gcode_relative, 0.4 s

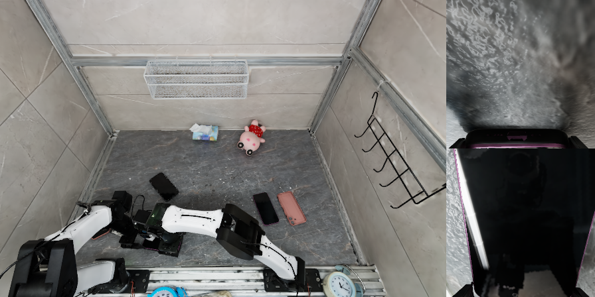R 121 116 36, 0 -4 -100, 99 -16 0, 67. L 146 244 20, -8 -37 -92, 98 -18 -1, 74. Camera -117 -57 888, 64 -1 -77, -1 -100 0

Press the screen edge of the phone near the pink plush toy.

T1 G91 G1 X-0.4 Y-0.5 Z1.5 A0.4 B-0.1 C0.2 S61.3
T2 G91 G1 X-0.3 Y-1.6 Z1.0 A-0.8 B0.5 C-0.1 S62.7
